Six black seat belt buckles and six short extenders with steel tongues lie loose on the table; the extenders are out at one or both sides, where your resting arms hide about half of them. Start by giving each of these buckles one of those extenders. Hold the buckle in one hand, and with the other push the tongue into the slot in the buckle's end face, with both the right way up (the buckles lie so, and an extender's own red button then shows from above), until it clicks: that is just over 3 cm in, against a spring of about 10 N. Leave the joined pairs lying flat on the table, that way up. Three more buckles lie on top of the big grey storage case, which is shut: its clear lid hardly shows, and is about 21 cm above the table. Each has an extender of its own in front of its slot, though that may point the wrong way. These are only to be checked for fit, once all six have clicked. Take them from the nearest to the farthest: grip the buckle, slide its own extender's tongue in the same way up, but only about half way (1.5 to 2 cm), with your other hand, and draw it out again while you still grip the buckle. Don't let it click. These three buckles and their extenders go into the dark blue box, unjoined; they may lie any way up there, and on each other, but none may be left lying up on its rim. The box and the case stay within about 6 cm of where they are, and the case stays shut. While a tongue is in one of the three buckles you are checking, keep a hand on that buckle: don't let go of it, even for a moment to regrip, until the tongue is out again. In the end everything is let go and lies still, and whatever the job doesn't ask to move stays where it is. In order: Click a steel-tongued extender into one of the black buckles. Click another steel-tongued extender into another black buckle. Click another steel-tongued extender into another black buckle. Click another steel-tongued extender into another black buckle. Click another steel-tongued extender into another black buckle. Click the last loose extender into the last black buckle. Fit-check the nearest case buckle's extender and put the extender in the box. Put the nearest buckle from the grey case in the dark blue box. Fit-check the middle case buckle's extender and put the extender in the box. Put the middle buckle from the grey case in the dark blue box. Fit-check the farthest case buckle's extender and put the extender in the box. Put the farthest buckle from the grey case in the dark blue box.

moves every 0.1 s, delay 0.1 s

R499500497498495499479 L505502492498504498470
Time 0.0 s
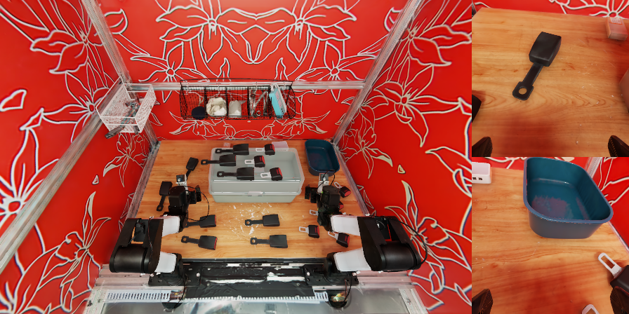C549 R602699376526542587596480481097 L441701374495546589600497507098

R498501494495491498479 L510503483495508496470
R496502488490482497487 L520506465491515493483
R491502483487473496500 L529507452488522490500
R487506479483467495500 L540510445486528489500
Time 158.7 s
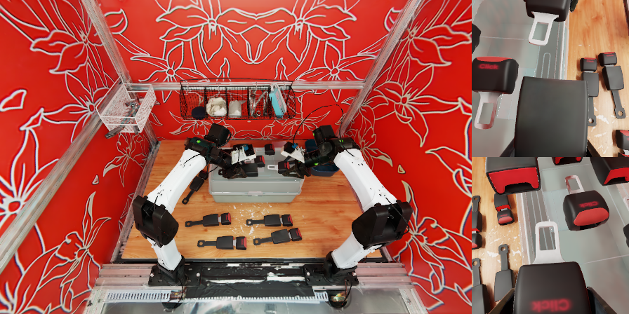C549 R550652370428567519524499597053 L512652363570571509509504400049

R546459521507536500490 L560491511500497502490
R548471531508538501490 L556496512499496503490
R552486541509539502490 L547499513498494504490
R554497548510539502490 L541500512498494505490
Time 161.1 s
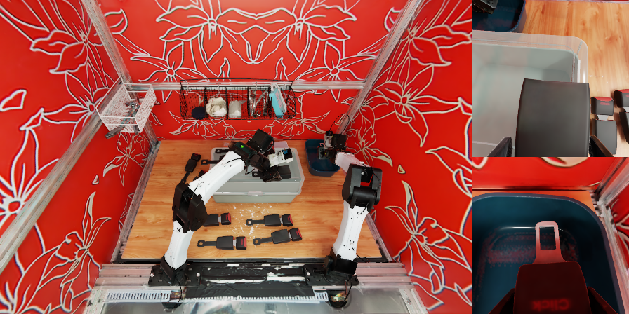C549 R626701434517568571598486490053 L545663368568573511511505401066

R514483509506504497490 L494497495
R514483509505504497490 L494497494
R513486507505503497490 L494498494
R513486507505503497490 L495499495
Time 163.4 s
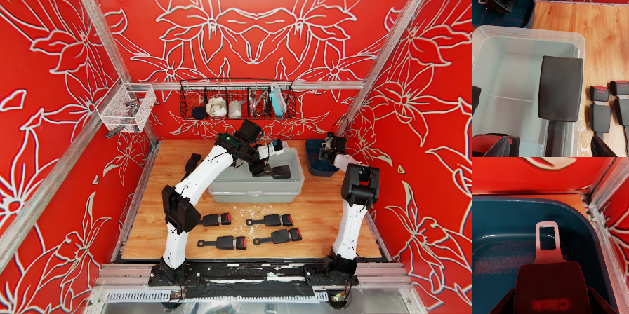C549 R630706437521564574598484486053 L530651369567572515515507401070

R499529498 L461491509501502495500
R499523498 L460492510502502495500
R499517497 L461491510502503494500
R498509497500500500514 L461491509502503494500
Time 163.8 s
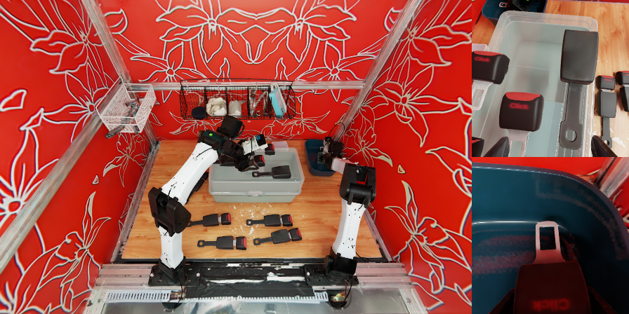C549 R630713437521564574598484486053 L516649374569570518518507402070

R498505497500500500509 L461491509502504494500
R498505496499500500507 L461495507501504495500
R499508494 L462497506500505495500
R498491491499500500500 L462500504499506496500
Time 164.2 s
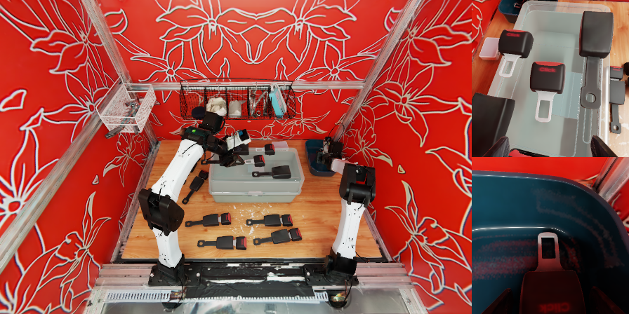C549 R630712438522562576598484485062 L504648379571568520519508402070

R497472490501500500500 L463501504499506496500
R496455487 L465503504498506496500
R496434486503500499500 L468506506498507496500
R492425482503498499507 L475509506497507496500
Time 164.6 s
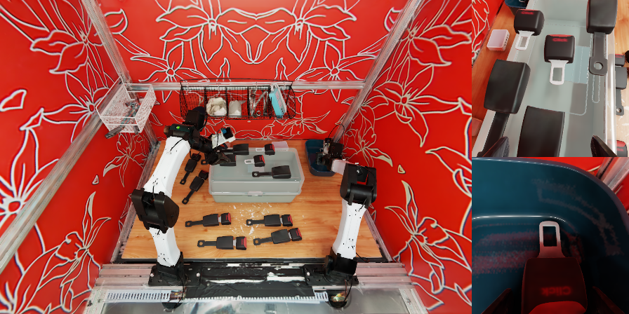C549 R629708435522563575598484485061 L489648381572567519518509402070

R488430476501496500507 L480512505496506496500
R476443465497487500500 L486510503496506496500
R465453457494479500500 L489506502497505496500
R454458451492472500500 L494503502497504496500
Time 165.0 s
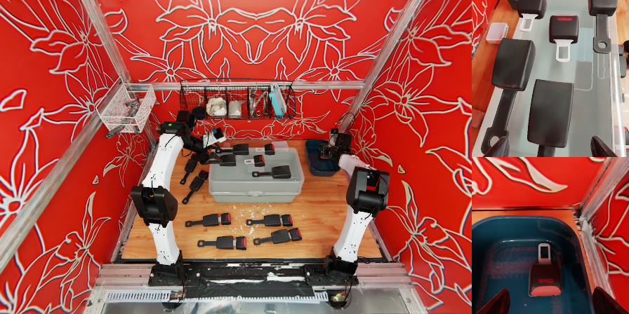C549 R625687429517560578598483492067 L482650383572567516515507401070

R447456449492467501500 L498503501497503496500
R445448450494465500500 L501502501497502496500
R443443450495464500500 L502503501497502496500
R442447447494463500500 L502503502497502496500
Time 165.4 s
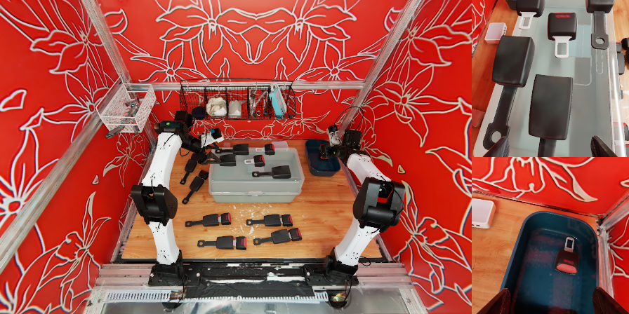C549 R612671416495562578596481521067 L481650382573567515514507401070

R441449444494463500500 L502503502497502496500
R438456442492462501500 L501503502498501497500
R436463440490461502500 L500502501
R434466439490461502500
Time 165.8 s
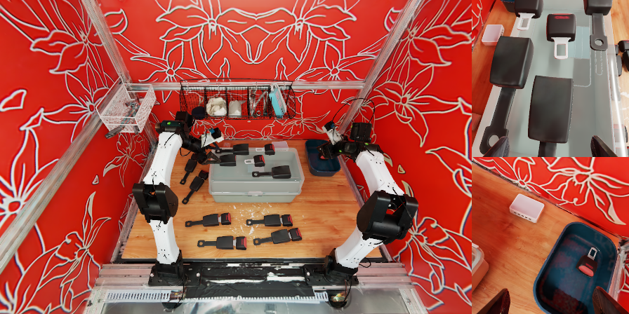C549 R598656405472565570584481551067 L482651383575565512513504401070

R434468436490461503500
R434473434491461504500
R434476433491460505500
R432486433491460507500
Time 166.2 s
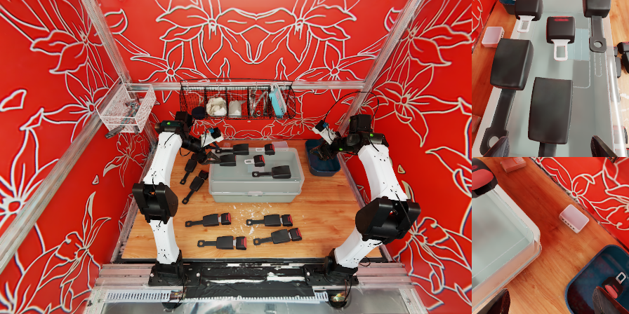C549 R581647392450569552560484578067 L482651383575565512512504401070

R429493434492460508500
R430509437490461509500
R433517440490463510500
R448517450490471510500
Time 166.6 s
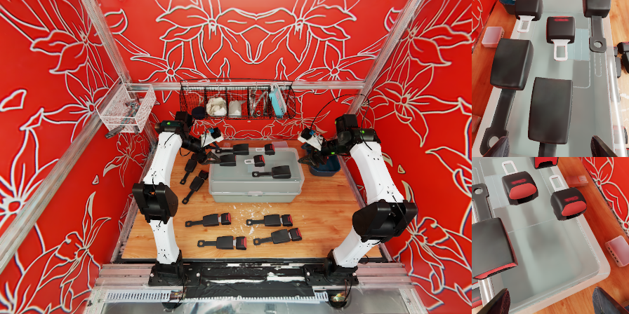C549 R560648378432569527527489596067 L482651383575565512512504401070

R462511460492478509500
R478501473494487507500
R487499480494492506500
R491500482493495505500
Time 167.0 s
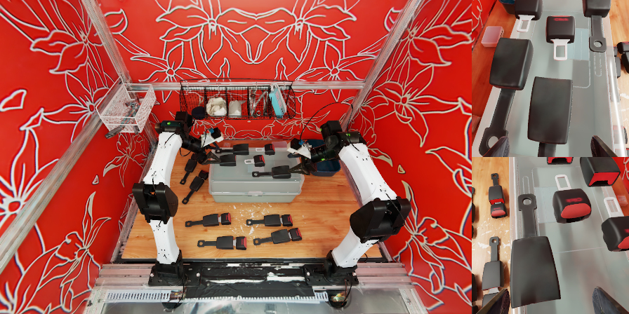C549 R552651372427567515512491599067 L482651383575565512512504401070

R493500484493496505500
R493500484493497504500
R493500484493497504500
R494501486493497503500
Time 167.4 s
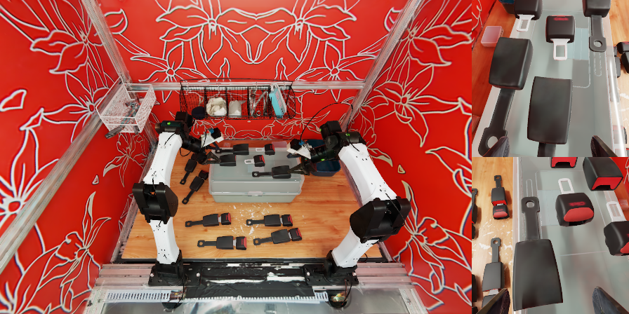C549 R552651371426566513510492599067 L482651383575565512512504401070

R496500489495498502500
R498499493497499502500
R500500497
hold
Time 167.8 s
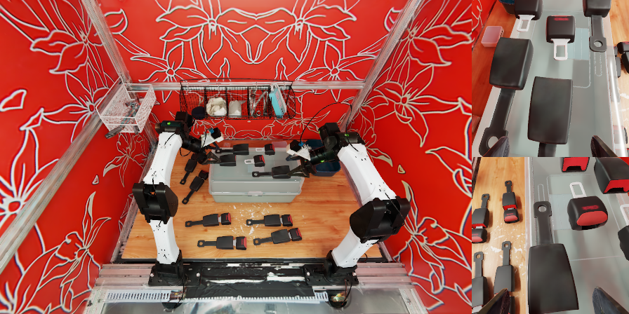C549 R550651368424564508508497600067 L482651383575565512512504401070

hold
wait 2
R495509502
R490519503501499499500
R485526504
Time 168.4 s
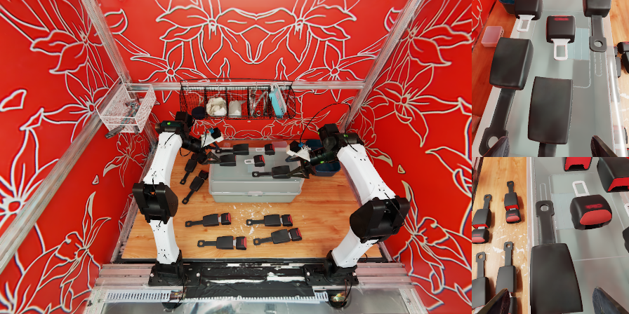C549 R549655367424564506507500600067 L482651383575565512512504401070

R483523506503499499500
R487516508505501499500
R491509509505502499500
R496502508506502499494
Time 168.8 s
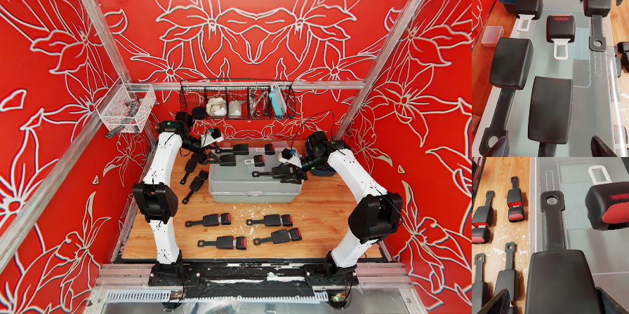C549 R544663367423564502505502600067 L482651383575565512513504401070

R499497507505502499494
R501496505504502498500
R501496502503502498500
R501496502503502498500
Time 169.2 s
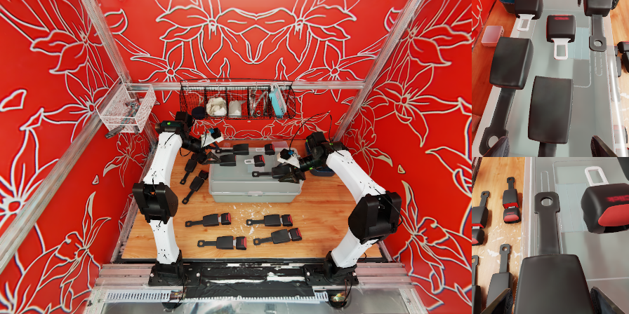C549 R544663368423563504505500600062 L482651383575565512513504401070

R501497502502502498500
R501497501502502498460
R501497501502501498460
R501498503503501499460
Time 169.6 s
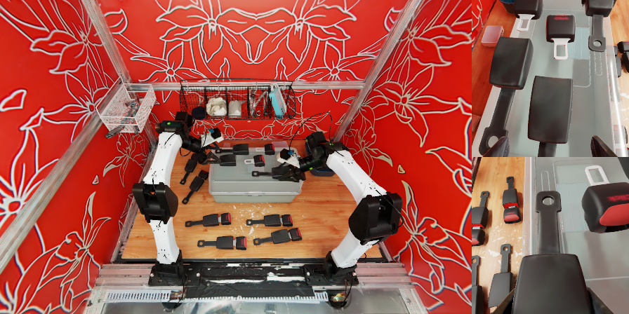C549 R544663367424565505506500600050 L482651383575565512513504401070

R501497503502500500460
R501498503502500500460
R501498502
R501498502
R504485503504500504490
R506473504506499508490
R512459502506499514490
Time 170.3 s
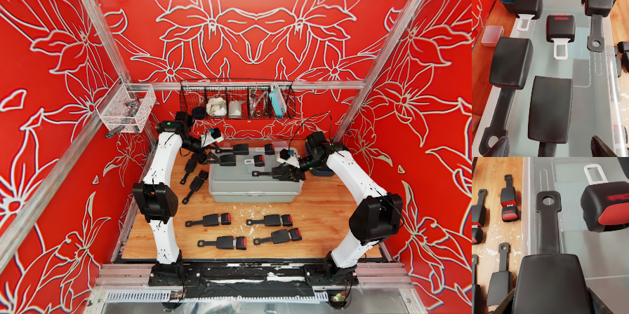C549 R545663368424565507507498600050 L482651383575565512513504401070

R517447498505499520490
R526439488503504522490
R533435479501509522490
R541439477498517520490
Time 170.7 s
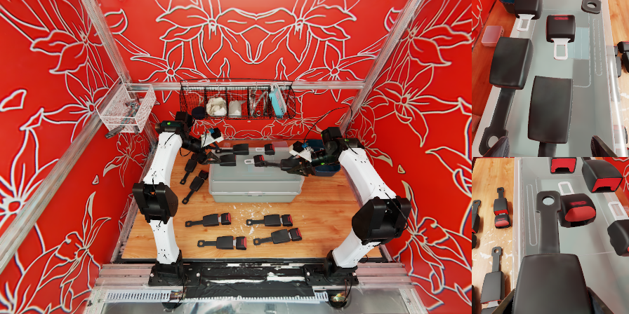C549 R556651371418555518517494598050 L482651383575565512513504401070

R546443479495522518490
R545463489489525517490
R543481499484527518490
R539496513484529518490
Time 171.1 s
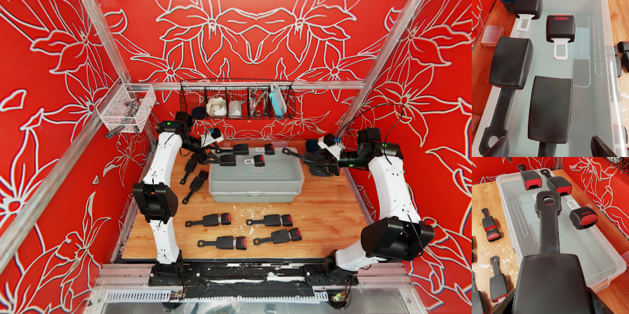C549 R575638368422548540545499589050 L482651383575565512513504401070

R538504523485530517490
R536509535488531515490
R538512545490533512490
R540526556489535510490
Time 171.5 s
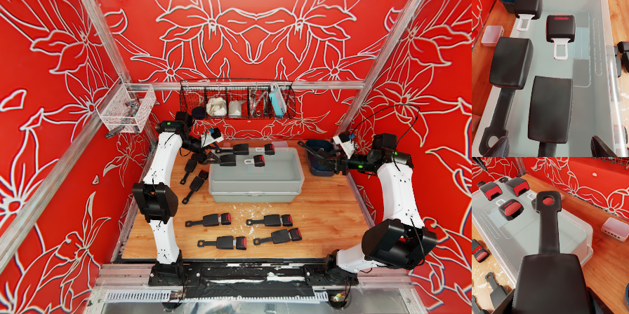C549 R587644375432547556570520568050 L482651383575565512513504401070

R543537564488536509490
R543540567489537507490
R543543568490536506490
R539537567493534502490
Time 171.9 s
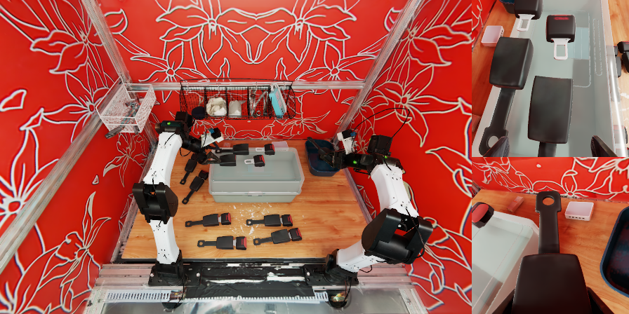C549 R599658391452554569587534535050 L482651383575565512513504401070

R536527568496532499490
R532530566497529495490
R530532564497527492490
R526538561496523489490
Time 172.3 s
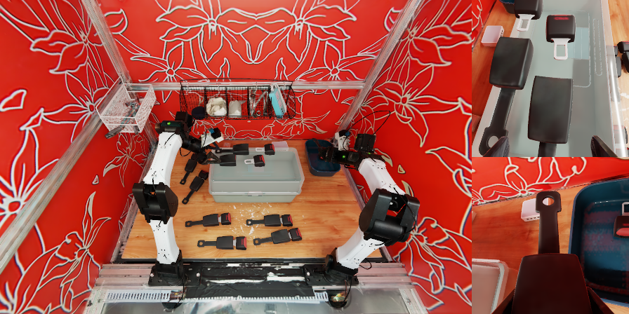C549 R607673407473565571594534505050 L482651383575565512513504401070

R523543558495520487490
R519544548496516488490
R516544538497513489490
R513534524500509492490
